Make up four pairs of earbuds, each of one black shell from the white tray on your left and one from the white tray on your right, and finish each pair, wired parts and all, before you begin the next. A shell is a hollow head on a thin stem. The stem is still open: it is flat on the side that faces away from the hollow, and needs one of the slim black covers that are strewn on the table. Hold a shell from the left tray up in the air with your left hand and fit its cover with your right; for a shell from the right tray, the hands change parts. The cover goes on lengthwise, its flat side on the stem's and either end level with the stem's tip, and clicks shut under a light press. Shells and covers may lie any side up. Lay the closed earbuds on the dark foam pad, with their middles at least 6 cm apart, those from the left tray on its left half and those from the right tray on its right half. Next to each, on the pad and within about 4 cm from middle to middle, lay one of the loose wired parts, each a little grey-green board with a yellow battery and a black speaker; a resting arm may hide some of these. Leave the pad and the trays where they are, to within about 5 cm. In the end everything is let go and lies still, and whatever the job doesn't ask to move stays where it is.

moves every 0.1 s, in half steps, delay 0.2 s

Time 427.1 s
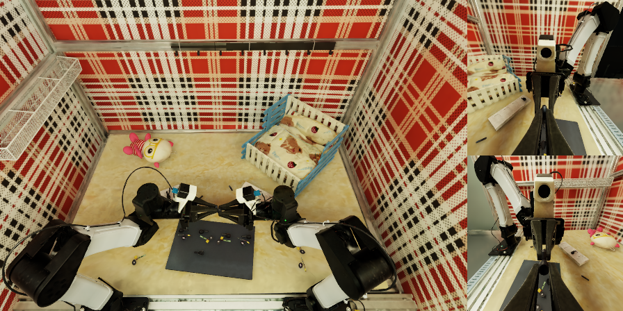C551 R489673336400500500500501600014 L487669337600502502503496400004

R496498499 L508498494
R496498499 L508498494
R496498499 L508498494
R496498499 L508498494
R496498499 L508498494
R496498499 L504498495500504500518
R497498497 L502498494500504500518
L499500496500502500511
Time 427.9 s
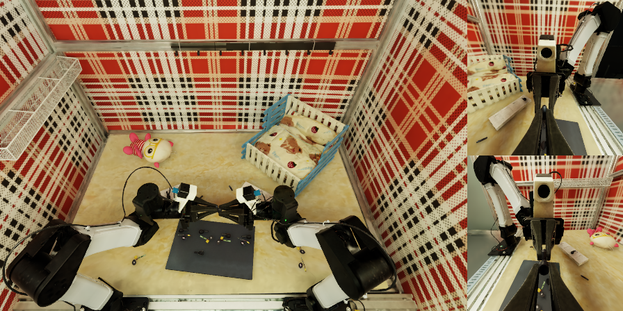C551 R489673336400500500500501600014 L487669337600502503503496400008

L492504499
R507498505 L481504500
R511498504 L471504498
R526498503 L448504496
R537500498501498498500 L428504493
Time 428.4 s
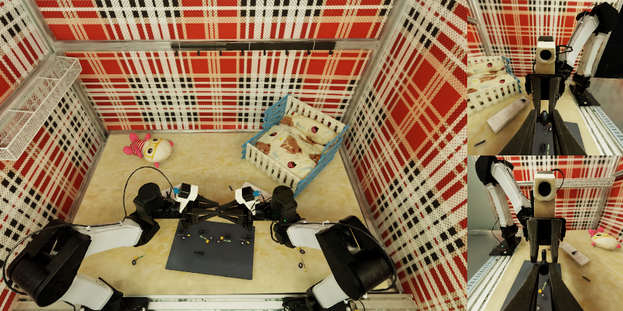C551 R488673335400500499499501600014 L488669337600501502502497400021

R537512492500502483500 L419512490498492512500
R527522478501504468500 L419520488498482523500
R511550464501512437500 L416546491491460543496
R503580463501522409500 L408578497481440563500
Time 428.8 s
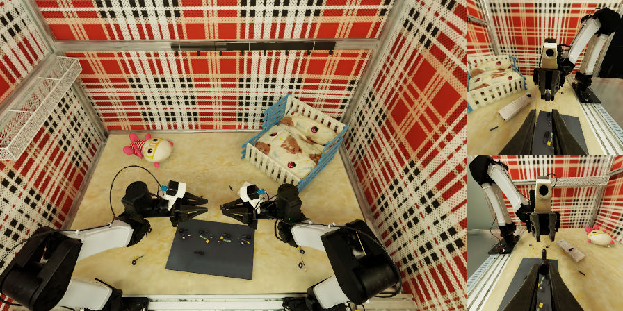C551 R493673336400504502502501600014 L478668339600503508508498400021

R498618453500532377500 L390618510460416581500
R508652443501540349500 L372642518443400594500
R525672441508542331500 L358650523427390597500
R548676456514546324500 L347648517417386596500
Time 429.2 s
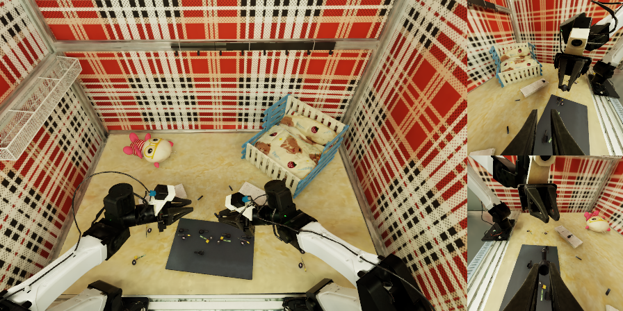C551 R488677330407537510508495600014 L466669339590525536537501407018

R569670480520544337500 L335644509406382585500
R577652492526540356500 L327636504398378576500
R573608503524532396500 L328628494394380560500
R556574509521524429500 L331618486393382544500
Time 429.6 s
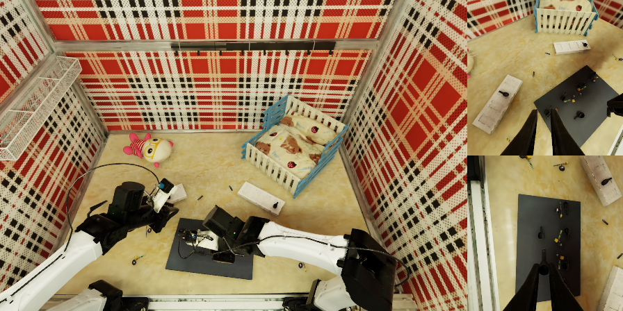C551 R484703317463591520508482598014 L449686345544573553579496439018

R541536515516518461500 L352608475405394528500
R524516515511512483500 L381600466416410515500
R516502510507508492500 L421578459440438506500
R509500505504506495500 L450558463457458502500
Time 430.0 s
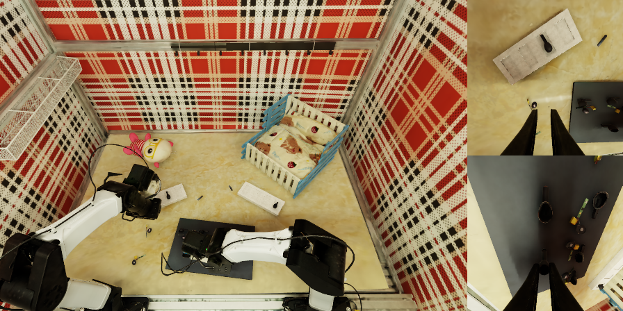C551 R491716317501596530507470595014 L427705349504598521600498493018

R509500503501504496500 L476530466475476499500
R508502503 L487514472484486498500
R508502501 L492504474487492500500
R508502501 L492504474487494500500
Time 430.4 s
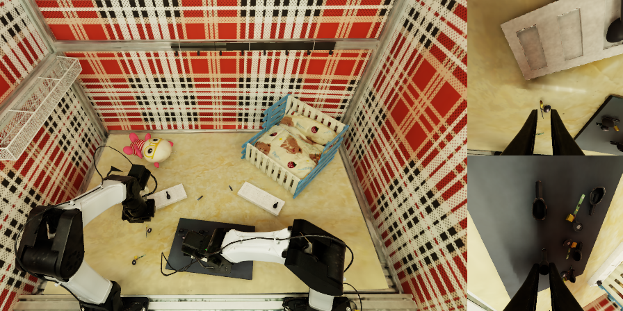C551 R491716318502595532509468594014 L420714347499600503599501514018

R506502500 L492504474488496498500
R506502500 L492502474488496498500
R506500500 L493502478490496499500
R502500501 L494502481492498499500
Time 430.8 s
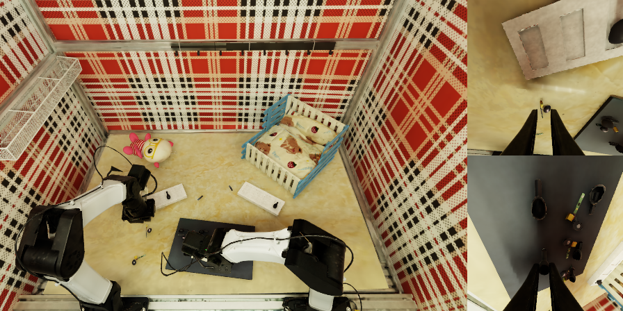C551 R492716318503595532509468594014 L419714347499600503599501516018

L498502487
L498502493
L499502496
hold
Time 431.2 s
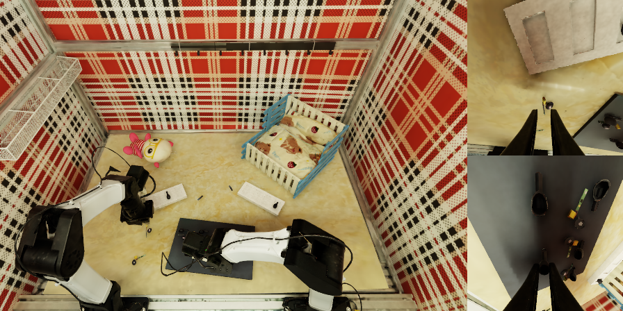C551 R493717318504595531509468594014 L419714345499600500598501517018

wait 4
R500504500 L499502502
R500508500 L498502506
R500512500 L497504509
R500514500 L497506514
R500512500 L499512515
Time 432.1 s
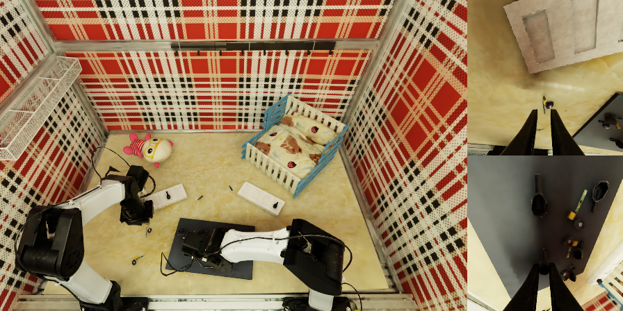C551 R492717318504595531509468594014 L418714344500600499598501518018

R502510501 L501514515
R503508499500500500514 L501518515
R504508499500500500513 L500526513
R505506498501500498508 L499528508
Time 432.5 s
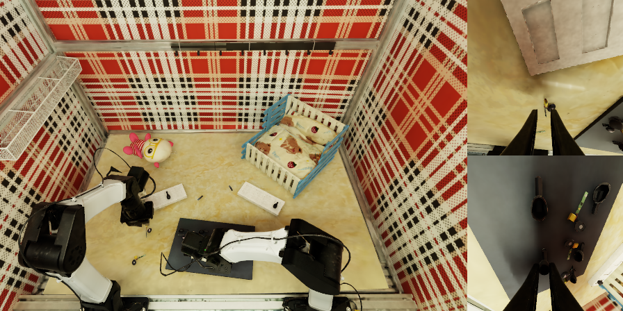C551 R492717318504595532509468594016 L418716344499600497598501518018

R504502499 L500528506
R505480498 L501518509
R505458498 L501510509
R512442496498504499500 L502506507
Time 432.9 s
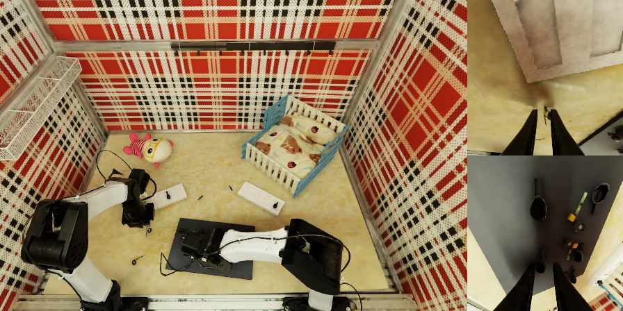C551 R492717318504595532509468594026 L418720344499600497598501518018

R516428497499510504500 L501506504
R553440489494528504500 L501506504
R585458482490546505500 L501504503
R637478468481572506495 L501504503
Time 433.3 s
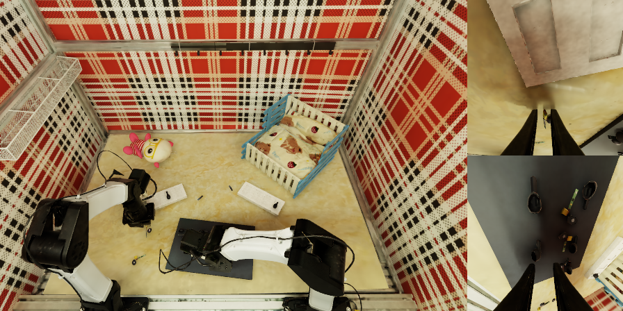C551 R493712318505595531511468594026 L418720345499600498598501518018

R679494456474594508495
R700498446470608513493
R699496442472614520500
R691504441474614525500
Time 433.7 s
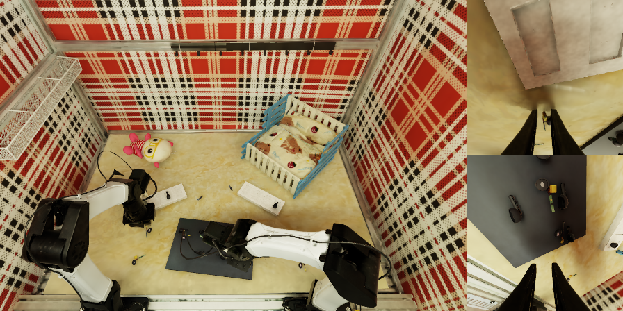C551 R514708316511597522546475585021 L418721346500600498598501518018

R684514438476610525500
R651530439479590522500
R618540444482568521500
R564540457485534518500
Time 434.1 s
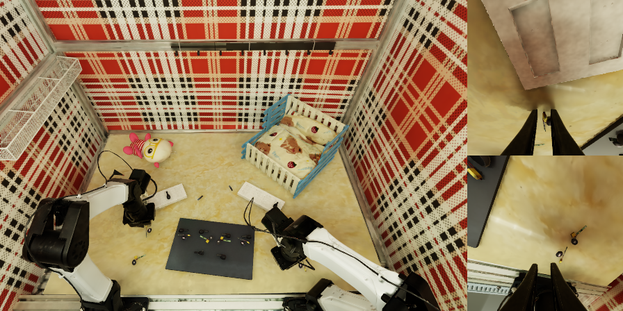C551 R547708311508599508592489538018 L418721346500600498598501518018

R528536470490510516500
R499522485496492511500
R491514495500490511500
R489506500501490509500
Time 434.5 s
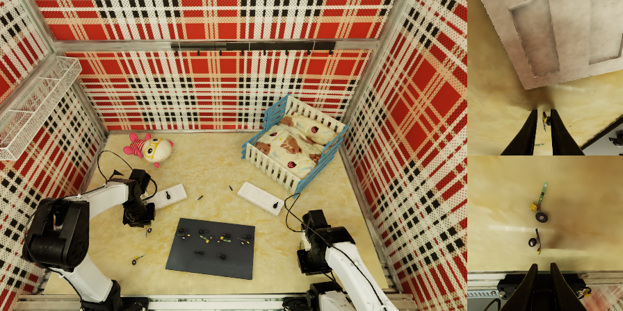C551 R561714305504600500599496511018 L418721346500600498598501518018

R490504499502492507500
R491504497500494506500
R491504495500494506500
R493504495501496504500
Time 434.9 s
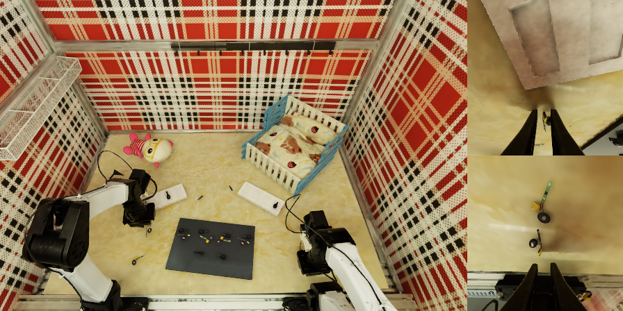C551 R561715306502600501599497513018 L418721346500600498598501518018

R494502498
hold
hold
hold
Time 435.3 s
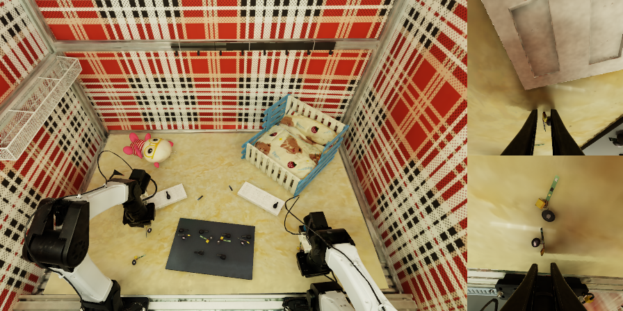C551 R560715305501600499599500515018 L418721346500600498598501518018

hold
R499500502 L500500500500500500495
R498500506 L500500500500500500495
R497504508 L500500500500500500493
R497506509 L500500500500500500494
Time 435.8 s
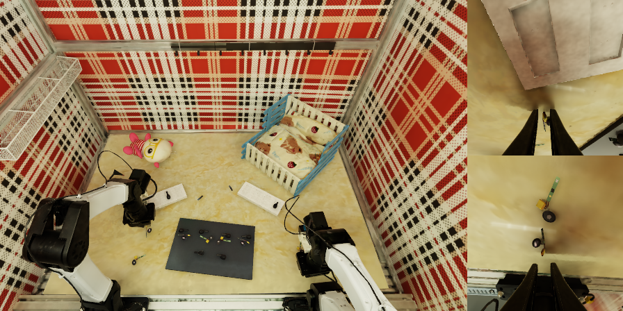C551 R560715305500600500599500515018 L418721346500600498598501518015

R497512508 L500500500500500500495
R499520504 L500500500500500500495
R499526502 L500488500
R499528504 L500476500
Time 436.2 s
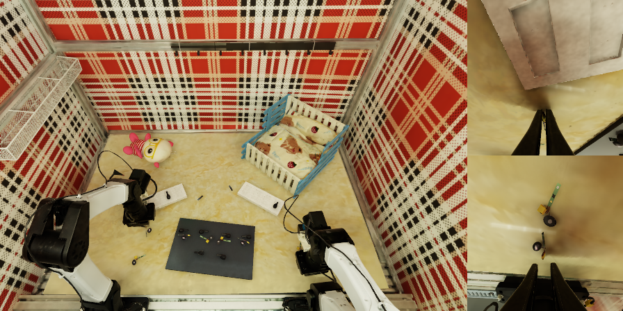C551 R560716306500600501599500516018 L418721346500600498598501518004

R498524506 L501444503
R497518508 L502412505
R497510508 L518402502504516499506
R498506506 L532408488506532500500
